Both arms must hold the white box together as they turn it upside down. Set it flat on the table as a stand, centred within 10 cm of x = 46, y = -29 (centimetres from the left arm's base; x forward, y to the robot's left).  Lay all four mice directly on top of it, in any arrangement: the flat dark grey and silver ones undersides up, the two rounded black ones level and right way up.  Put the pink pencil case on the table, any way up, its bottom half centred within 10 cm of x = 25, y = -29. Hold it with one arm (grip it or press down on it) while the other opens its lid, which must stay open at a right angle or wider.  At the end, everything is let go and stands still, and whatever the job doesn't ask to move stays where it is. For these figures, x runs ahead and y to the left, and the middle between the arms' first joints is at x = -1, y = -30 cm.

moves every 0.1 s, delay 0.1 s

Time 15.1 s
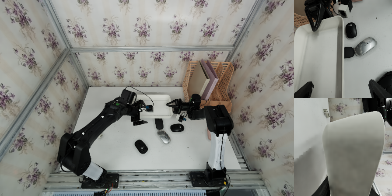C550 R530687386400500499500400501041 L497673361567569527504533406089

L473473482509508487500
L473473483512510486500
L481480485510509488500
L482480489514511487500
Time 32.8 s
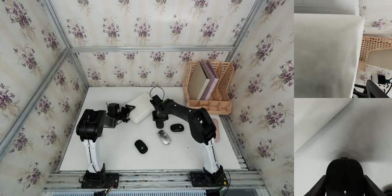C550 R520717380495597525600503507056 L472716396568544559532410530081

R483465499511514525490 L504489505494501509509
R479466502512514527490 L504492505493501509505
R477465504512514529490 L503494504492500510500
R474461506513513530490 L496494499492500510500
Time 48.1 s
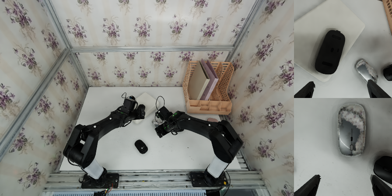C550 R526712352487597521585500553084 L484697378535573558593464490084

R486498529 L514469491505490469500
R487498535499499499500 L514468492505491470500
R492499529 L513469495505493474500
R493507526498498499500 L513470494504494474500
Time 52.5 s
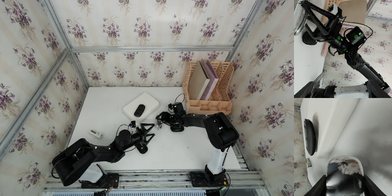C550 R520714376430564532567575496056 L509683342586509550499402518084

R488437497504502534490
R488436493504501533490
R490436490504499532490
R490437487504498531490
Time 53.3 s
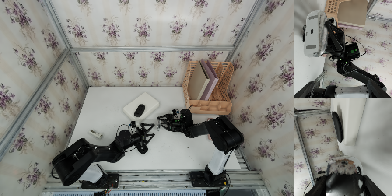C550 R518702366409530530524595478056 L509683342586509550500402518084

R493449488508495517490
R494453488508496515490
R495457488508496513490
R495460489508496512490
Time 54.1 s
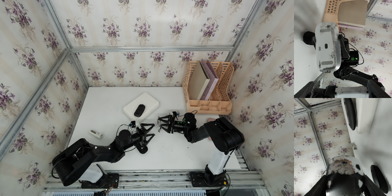C550 R517695360404514526507597475056 L509683342586509550500402518084

R494468490508497508490
R495470493509497507490
R495471495509498506490
R496472497509498505490
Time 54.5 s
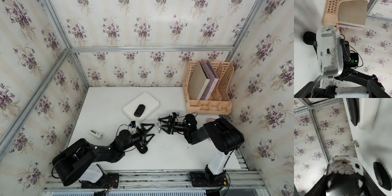C550 R517693357404511525504597474056 L509683342586509550500402518084

R496474497509498505490
R496474497509498504490
R496474497509498504490
R497477498508499504490
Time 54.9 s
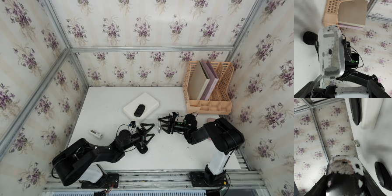C550 R517692357403509524503597476056 L509683342586509550500402518084

R498483499506499503490
R499492501503500502490
R499498501
hold
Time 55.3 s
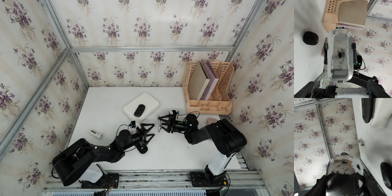C550 R516687357403505524501598482056 L509683342586509550500402518084

hold
hold
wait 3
L507500504
L514501507
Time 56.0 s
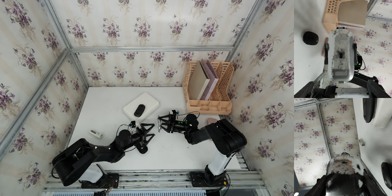C550 R516686356403504523500598482056 L509683342586509550500402518084

L523502513
L528504515
L526502514
L521500512
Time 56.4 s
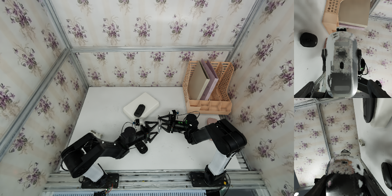C550 R516686356403504523500598482056 L515684346586511549501402519084

L512499507
L506499503
L502500501
L502501500
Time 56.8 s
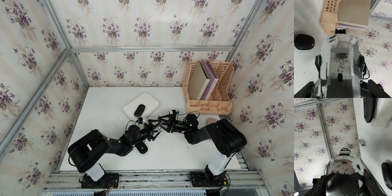C550 R516686357403504523500598482056 L519684348586510550501402519084

L502501500
L502501500
L502501500501499499460
L501501500500499499460
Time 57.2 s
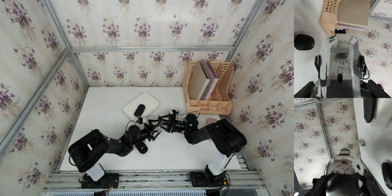C550 R516686357403504523500598482056 L519684348586509550500402518075

L500500500500500499474
L500499500500500499484
L500500500500500499484
L500499500500500499484
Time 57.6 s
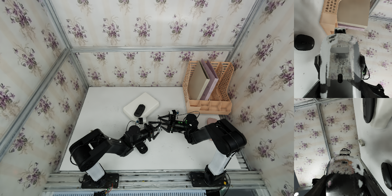C550 R516686357403504523500598482056 L520685348586509550500402518056

R500500500500500500529
R500500499500500500529
R500500499500500500520
hold
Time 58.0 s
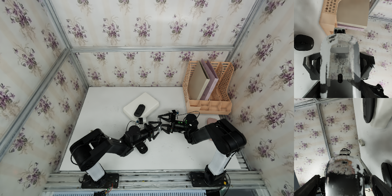C550 R516686357403504523500598482084 L520684349586508551499402518056

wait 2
L493501495
L486500491
R512500497 L476502496503498507490
R523500495 L470499503507496512490
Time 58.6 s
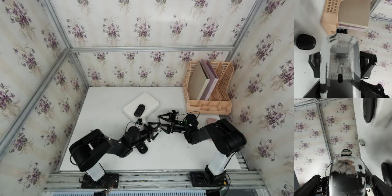C550 R516686357403504523500598482084 L518686347586510551500402519056

R526504487503502496500 L469500515511495518490
R524504481507503493500 L472510519511495524490
R505506477511504489500 L475520520508496528490
R491512479513505486500 L477520522508497529490
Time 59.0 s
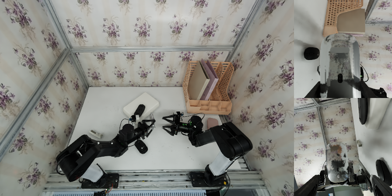C550 R522687354404507527503599485084 L509684352580515558512401509056

R483520483513506483500 L477513524509498529490
R483524487513508480500 L476511524509499529490
R487525491514509479500 L476511523509500530490
R488523492515510478500 L475511523508501530490
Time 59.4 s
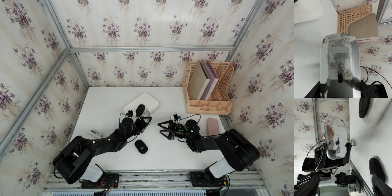C550 R515690346405515528516599499084 L502687360571530563537407503056

R490525493515509476500 L474512523507502531490
R491525493515508475500 L473512524506502531490
R493524495516507475500 L472514524504503532490
R492520497517507475500 L471519523502503532490
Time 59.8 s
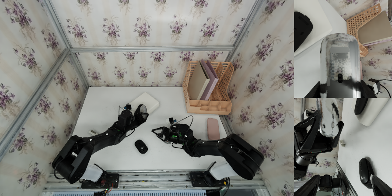C550 R509695340411529534535593513084 L495688369562542566559420495056

R492516499518506476500 L470521522500504532490
R492513499519505477500 L469520522500505532490
R493511500519504477500 L469518522499507532490
R493512500519503477500 L469517522498508532490
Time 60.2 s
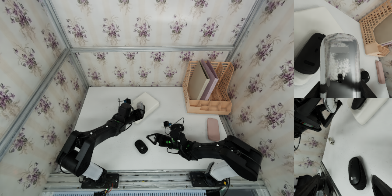C550 R503700336418541540553580527084 L487692378550555567579439491056

R494514500519502476500 L469517521496509532490
R495517499518502476500 L468518520495510531490
R496520498518501475500 L467518519494511531490
R495518498518501475500 L466518518492511530490
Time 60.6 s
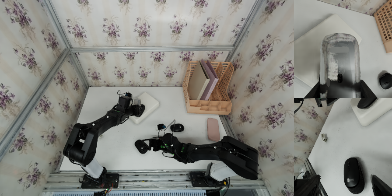C550 R498703332425548546566563542084 L480694388538567564592462485056

R495517499519500475500 L467518517491513529490
R495515499519500476500 L467517517490514528490
R498515499519500477500 L469523512489513525490
R500514500517500479500 L472527507489512522490
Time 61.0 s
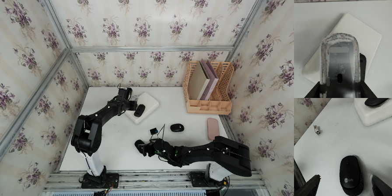C550 R494707329433553552574540554084 L472697398526578558596486477056

R501511502515501482500 L477528501489510518490
R501509503513501484500 L484526496491507512490
R501507503512501486500 L489521494493505508490
R502507503510501487500 L492517494495503505490
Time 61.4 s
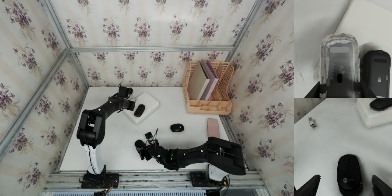C550 R492709327439555558577522560084 L467705400518584550595498469056

R503507503509501488500 L493516494496502503490
R503506503507501490500 L493515495496501502490
R503506503507501491500 L493516494496500502490
R503506502507501491500 L493518494496500502490
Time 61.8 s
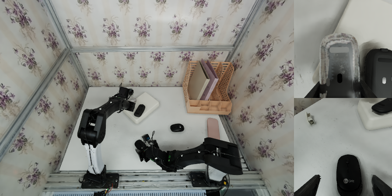C550 R491710327442555561577512563084 L467707401518585550594500467056

R502506502507501491500 L493520493496500502490
R501505502506501492500 L493519493496500502490
R503504503504501494500 L493515493496500502490
R504504504503502495500 L493511494496500502490
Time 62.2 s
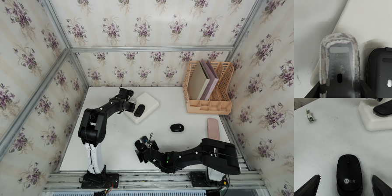C550 R490711326444554563577505564084 L467710401517585549594500467056

R505504504502502495500 L493509494496500502490
R505504504502502495500 L493510493496500502490
R505504503502502496500 L493510493496500502490
R504503503501502497500 L494509493496500501490
